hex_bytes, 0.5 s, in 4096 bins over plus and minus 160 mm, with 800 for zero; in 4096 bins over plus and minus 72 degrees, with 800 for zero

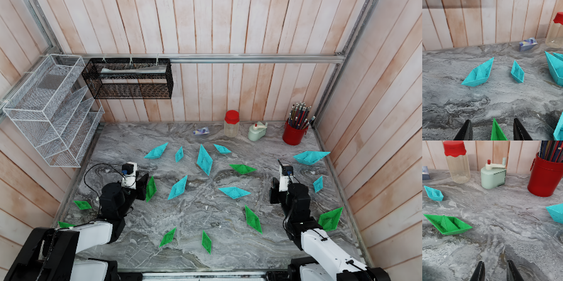R 247 775 462, -5 37 93, 100 -1 6, 23. L -273 777 487, 23 25 94, 97 -3 -23, 35. Camera 901, 0 76 65, 100 1 0

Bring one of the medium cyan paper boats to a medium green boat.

67950952D92B6B7741C2D73EB597736DA781863A03
